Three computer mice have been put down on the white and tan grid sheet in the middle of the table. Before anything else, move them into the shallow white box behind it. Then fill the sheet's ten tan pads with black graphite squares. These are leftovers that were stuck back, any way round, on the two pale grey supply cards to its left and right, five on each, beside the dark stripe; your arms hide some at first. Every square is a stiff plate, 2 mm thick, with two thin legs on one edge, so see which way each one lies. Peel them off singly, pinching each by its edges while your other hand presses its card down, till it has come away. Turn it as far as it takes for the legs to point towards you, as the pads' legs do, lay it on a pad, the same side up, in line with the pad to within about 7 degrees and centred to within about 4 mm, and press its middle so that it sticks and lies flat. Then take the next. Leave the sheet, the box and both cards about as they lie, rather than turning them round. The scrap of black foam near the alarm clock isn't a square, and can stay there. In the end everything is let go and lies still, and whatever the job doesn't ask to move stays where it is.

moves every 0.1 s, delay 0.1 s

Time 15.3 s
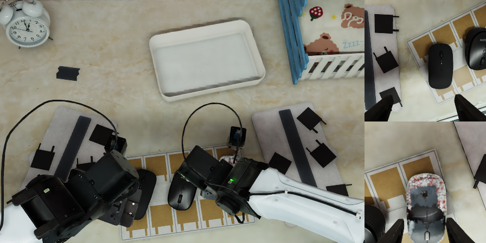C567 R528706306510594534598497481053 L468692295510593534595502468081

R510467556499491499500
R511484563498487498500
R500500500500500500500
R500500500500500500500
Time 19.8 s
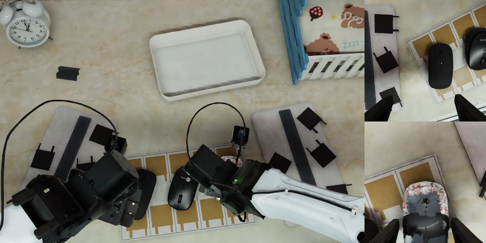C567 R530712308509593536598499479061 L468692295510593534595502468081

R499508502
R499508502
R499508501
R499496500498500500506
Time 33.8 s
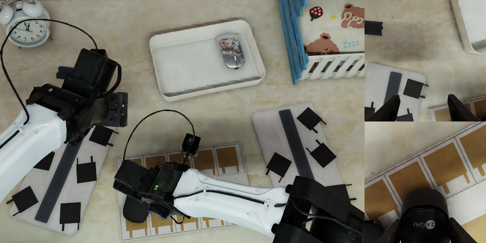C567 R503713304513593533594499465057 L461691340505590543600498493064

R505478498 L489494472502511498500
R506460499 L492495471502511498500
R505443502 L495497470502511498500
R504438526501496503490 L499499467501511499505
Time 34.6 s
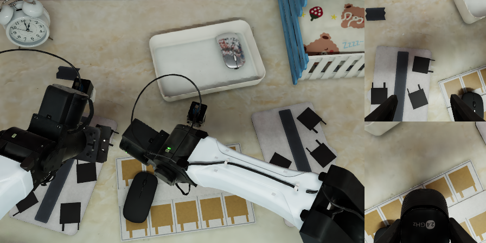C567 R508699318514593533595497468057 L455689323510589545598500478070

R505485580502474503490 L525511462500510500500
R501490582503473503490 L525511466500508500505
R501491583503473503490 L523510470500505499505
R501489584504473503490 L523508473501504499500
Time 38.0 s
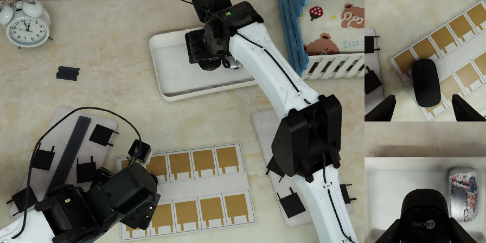C567 R518700383492593537598500521057 L479695297519588543590501457074

R501518501499500500490 L504526503499487501500
R501520504500500500490 L504536505500484501500
R500518507 L503538505501487500500
R500523507501500500490 L503534506502490498500
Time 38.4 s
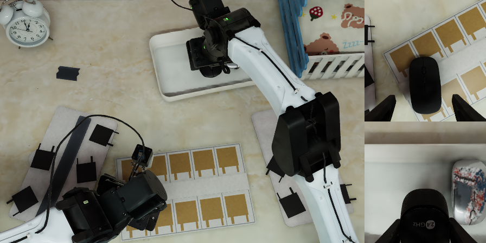C567 R519708382494594534598499520057 L479705296511590543594504467074

R500522505 L504524508503494497500
R499516506501499500490 L506519507503496497500
R499512505 L506513507502498497500
R499510506 L504511505
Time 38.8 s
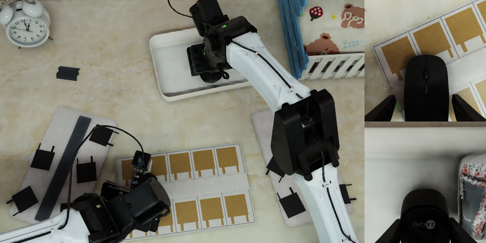C567 R520714382495595532598498520057 L479712297511589544596503472074

R499507505501500501514 L503508504
R500507503500500500510 L501506503
R500501501499500500507 L500505502500499501472
R499493501 L499504502500499501472
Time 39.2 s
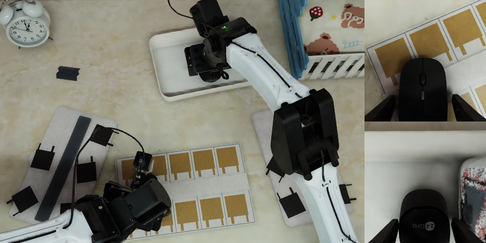C567 R520715383494594533598499520067 L481714298513588546596501472068

R499480501 L498505501500499502485
R499470501 L498505501500499502492
R500464500501499501500 L498503501499499502492
R501463497501499501500 L498502500499499502492
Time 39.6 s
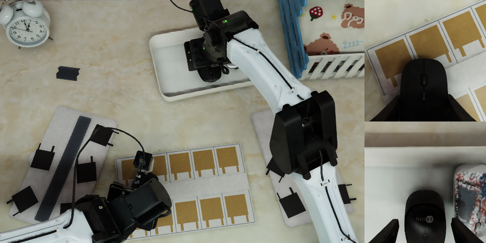C567 R519707385493593536598499520067 L481713298513588546596501472055

R503459495501499501500 L498490500
R503446495503499502500 L498478500
R504438493505499502500 L499465501
R507440488505499502500 L501453502
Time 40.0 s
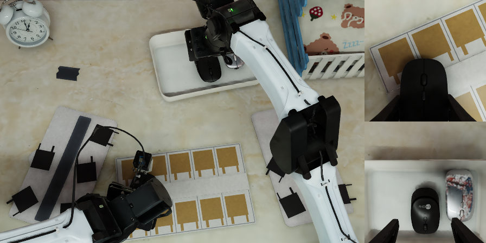C567 R519697385492592538598500521067 L480712298510589545596503473055

R515452476 L506449520501497499490
R520453471503500502500 L507450536500494500490
R524459467504500502500 L509467554500491501490
R524464470507500504500 L512484561499490501490
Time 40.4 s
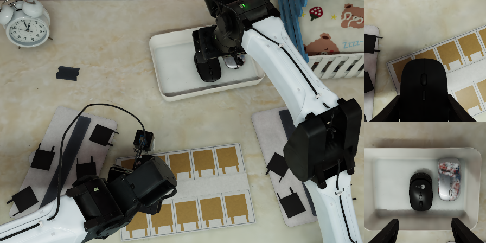C567 R525689376494594534598499520067 L484696306511587548598500478055

R526474467506500504505 L513498561498491501490
R527480465506500503505 L516499562499492500490
R528482463506499503506 L520494565501492498490
R529482461506499503500 L522491568503492497490
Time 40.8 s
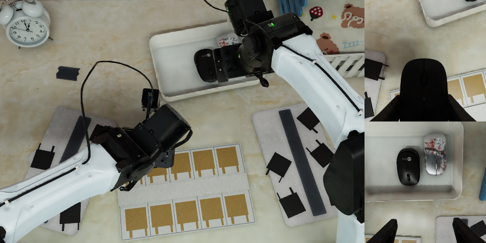C567 R537687360496595532598498519072 L488697329502588548600502493055

R531481459505499503505 L521492567503491497490
R532481458505499503500 L518493566502490497490
R533483456504499503500 L515494563502490498490
R533486453503499502500 L512495561502490498490
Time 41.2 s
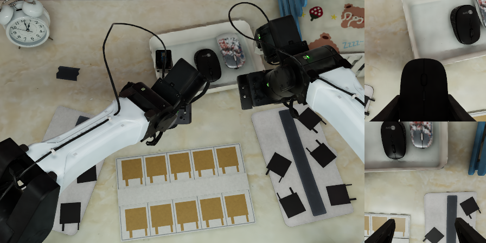C567 R548686346496595532598498518077 L495696349500586551600499502055

R533488452502499501505 L510496556502490499490
R533490451502498501505 L508497553501490500490
R532494450501498501506 L505498546501490500490
R532497449499498500500 L503500540500491501490
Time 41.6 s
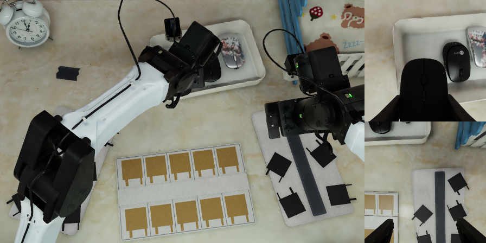C567 R561684330496594533599499516082 L501696368498585553599495511055

R527500455 L499503528499492502490
R523502460498497500500 L497506521498494502490
R516505468498497501500 L494511511496495503490
R511506474498497501500 L493514506496496503490
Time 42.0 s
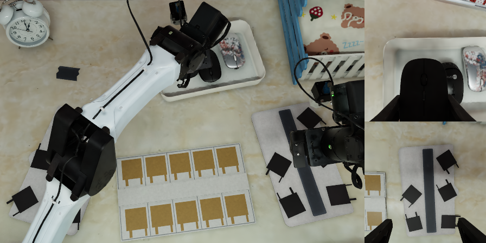C567 R571685317497595532599498514084 L504697379495584554598494517055

R504503484499497501500 L492511503497497503490
R500500491500497501500 L492506501498498503490
R498497496501497501500 L493500503
R498497496 L495497504
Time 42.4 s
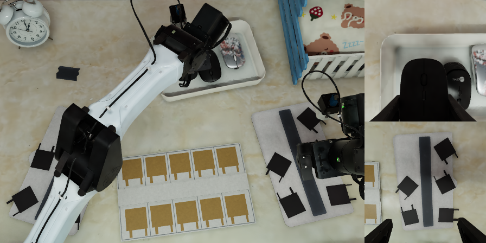C567 R574687312497595530599498516084 L503700379493586551598497519055

R498496496 L495497505
R498496497 L495498505
R498496497 L496499504
R499498498 L497500502
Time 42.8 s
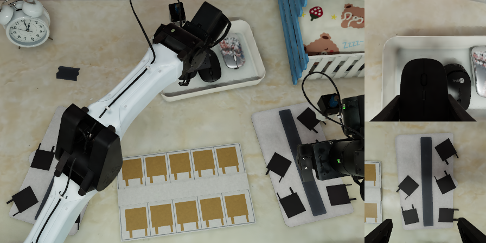C567 R573686312496595531599499517084 L503700380492586551598497520055

hold
hold
hold
hold
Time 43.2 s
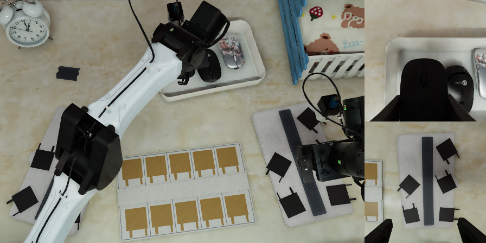C567 R573686311495595531598499517084 L502700380491585551598498521055

hold
R498503502499503501500 L500505500
R496506504498507502500 L500510500499500500490
R491512507496513504496 L499521501497500501490
R488518510494519506500 L498530500496500502490
R484522513493524507491 L497536501495499502490
R483524516493529507493 L497533501496499501490
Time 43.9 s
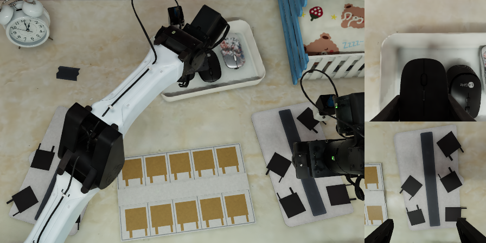C567 R571690312495597526600504507080 L502705380489587549598501521055

R482525517493532507490 L498524502497499500490
R482524518494533506493 L500516503
R484521519495533505492 L501512502
R485518520496532504495 L502510502
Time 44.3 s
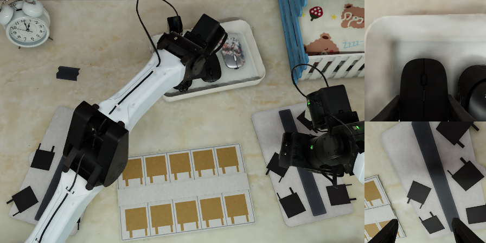C567 R565699314494599515598509480068 L500713380487588545598504522055

R487513521498528503493 L501509501499500499514
R488510520499525503500 L500508499498500499510
R490506517500520502500 L500501499498500499506
R492505514500516501500 L500493498
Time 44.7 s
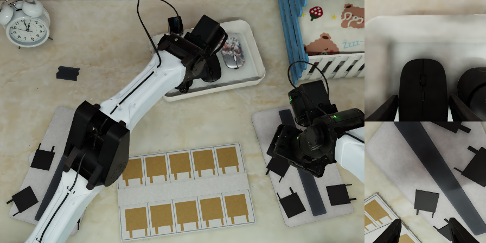C567 R561704317494599510589510455060 L501714380487588546598503522066

R494502511501511500500 L500482498500501499500
R496500509501507499500 L499476497500501498500
R497499508502504499500 L498469496502502498500
R498499508502503499500 L499456497505502496500
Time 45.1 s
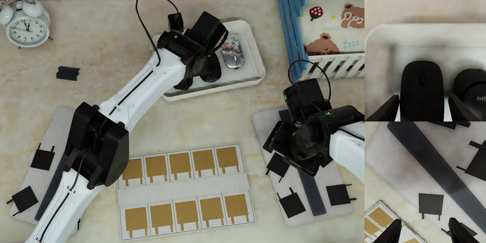C567 R559706319494599510584511447060 L501712381488587547598502522065

R498499507 L500444498507502495500
R498500506 L501436501508502494500
R499500506 L502449502507502495500
R500500504 L501466500504502497500
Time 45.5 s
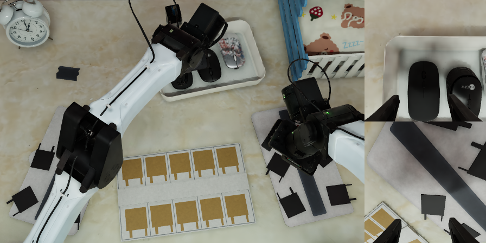C567 R559705320494599511583511446060 L501700381491585551598497522065

R501500503 L500479498502502499500
L499482498
L500482498
L500482498
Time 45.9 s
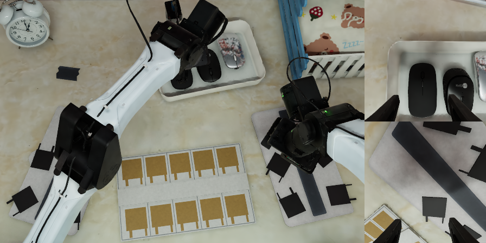C567 R559705321495599512583511445060 L501699381491585552598497521065

L500482498
L500485499
L500493498
L500503498
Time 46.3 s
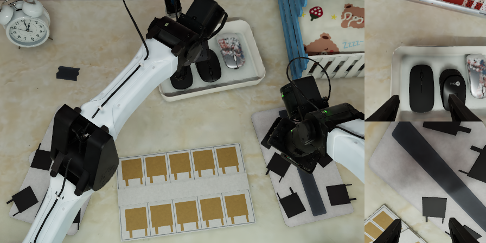C567 R559705321495599512583511445060 L501693381493584554598495520065

L499508498
L500508498
L500507499
L501505500
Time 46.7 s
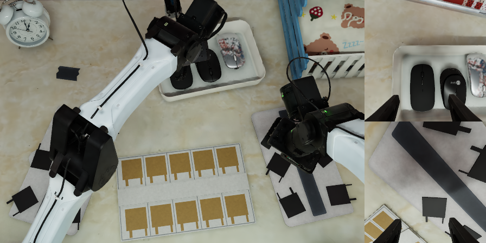C567 R559705321495599512583510445060 L501693381492584554598496520065

L501504500
L501504500
L501504500
L501504500
L501504500
L502493496499501499500
L504483491499502499500
L507477481499505499500
L511470473500508498500
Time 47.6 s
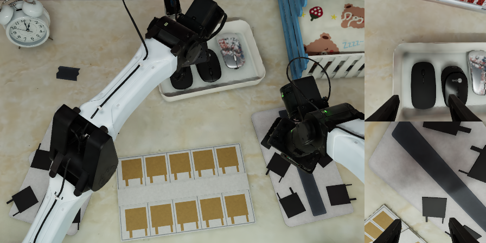C567 R559705321495599512583510445060 L501694379492585552598497520065

R499502498499499499500 L518470456501513497491
R497504497498499499500 L527470445503517495491
R498508496496499499500 L534479436505520493490
R500510495495500498500 L539487435506522491494
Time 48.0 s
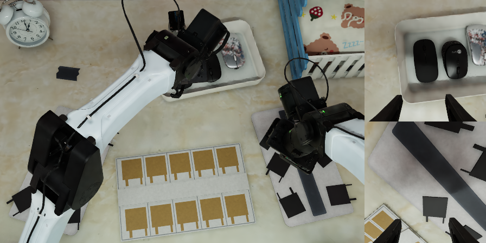C567 R558706320495599511583510446060 L502691363497588547600500508055

R502512495494500498500 L540494434507522490491
R503513494494500498500 L541496435508522489494
R503513494495500498500 L542495435509522489491
R503512494495500498500 L542494436509522488494
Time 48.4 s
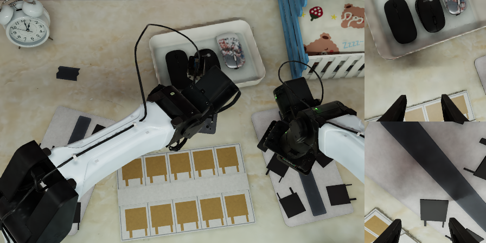C567 R558710320497600505584505446060 L511695337511588546599496484044

R503511494495500498500 L544498437510522488491
R503512493495500498500 L545504437510522488493
R503510494496500498500 L559501450512524488489
R503508495496500499500 L573494463513525487492
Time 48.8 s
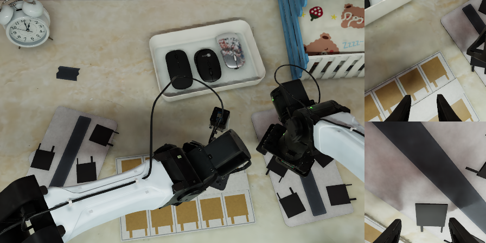C567 R558713318498600501584502445060 L521700313527585545591493459031

R503507495497500499500 L586487479515525485488
R502507495497500499500 L591492484515525487492
R502505496 L568492492512518490489
R502504496 L542488497508511491492
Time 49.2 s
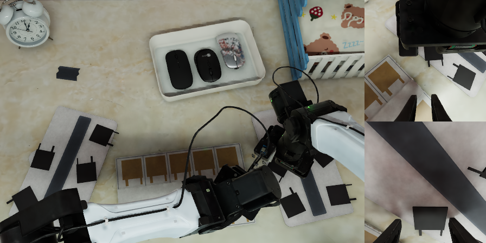C567 R559715318499600499584500445060 L543702303546577544577491437016

R502502496 L521485502505505493500
R502502496 L514486504504502494500
R502502496 L512488503503501495500
R502502496 L511489503502501495500
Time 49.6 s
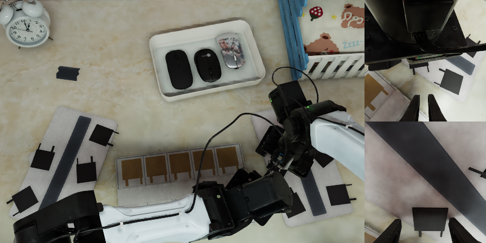C567 R559715318499600499584500445060 L549701302551574544572492431010

R502502496 L510490503502501496500
R502502496 L507493502501500497500
R502502496 L504497501
R502502496
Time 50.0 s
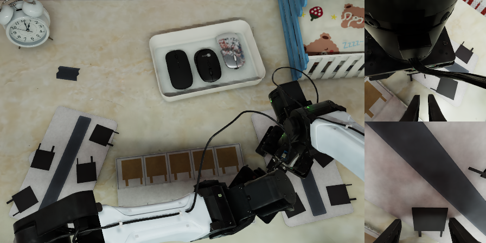C567 R559715318499600498584500445060 L551698303554571545571490431010

R501501498 L499503500
L499503499
L499503499
L499503499
L499503500
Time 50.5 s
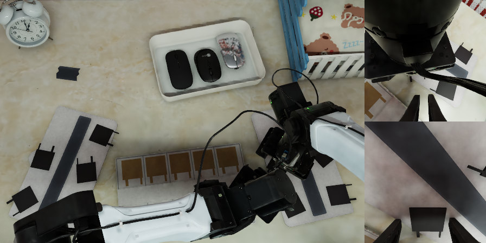C567 R559716317500600498584499446060 L551698303554571545571490431010

L499502500
hold
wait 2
R501499499 L501504494502503499505
R501499499500501499500 L503506489504507499505
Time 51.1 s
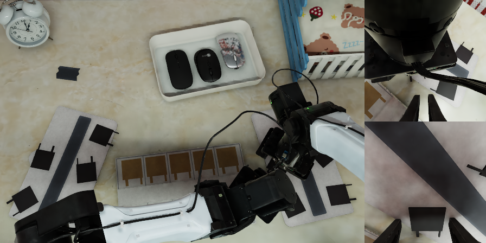C567 R559716317500600497584499446060 L551699303554571545571490431011

R501500498 L505512479507512497496
R501501498 L508517469511517497495
R501502498499501499500 L521519463515521494490
R501503498 L535517463518523492494
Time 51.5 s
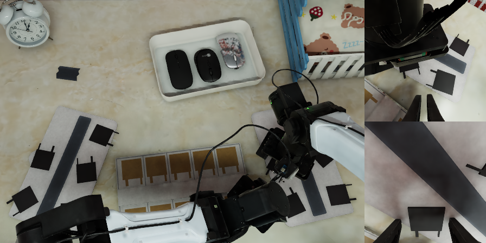C567 R559716317500600497584498446060 L552704297559568543564493423003

R501503498 L551512482515517492500
R501503498 L558507500511510494500
R501503499 L558498512507505494500
R501503499 L552490515505503494500
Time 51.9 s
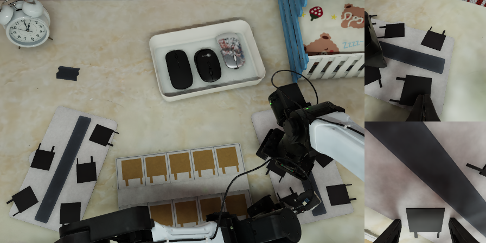C567 R559716316500600496584498446060 L567712291568561540550500413000

R501503499499501499500 L535495511503502497500
R501503499 L522504509
R501503499 L508510505500501503500
R501503499 L500510503500501504500
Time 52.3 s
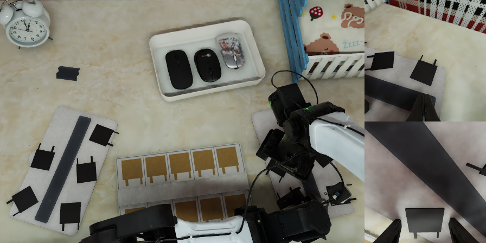C567 R559716316500600496584498446060 L581709294573555541549500413000

R501503499 L497506502500501503500
R501503499 L498503502
R501503499 L499502503
R501503499 L499502503
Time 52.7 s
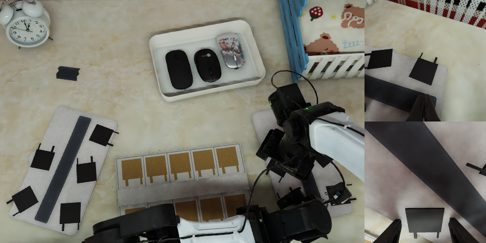C567 R559717316500600496584497446060 L580711294572556540548500412000

R501503499 L499501503
R501503499
R501503499
R501503499
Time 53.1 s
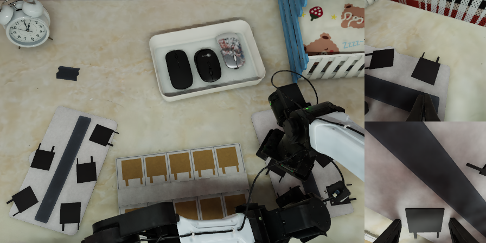C567 R559717316500600496584497446060 L580711295572557540548501412000

R501503499
R501503499
R501503499
R501503499 L500509499
R501504499 L500517499
R501504499 L496524498
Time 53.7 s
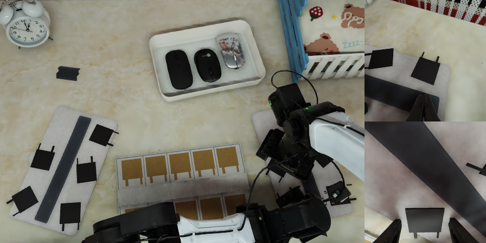C567 R559717316500600496584497446060 L580712295572557540548501412000

R501504499 L493525497
R501504499 L493517497
R501504499 L492517497
R501504499 L492517497
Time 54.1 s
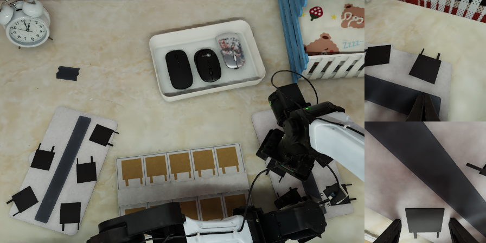C567 R559717316500600496584497446060 L580715295573555540548500412000

R501504499 L491518497499500504500
R501504499499501499476 L491517497499500504500
R501504499499501499476 L491518497499500504500
R502504498499501499487 L491517497499500504500
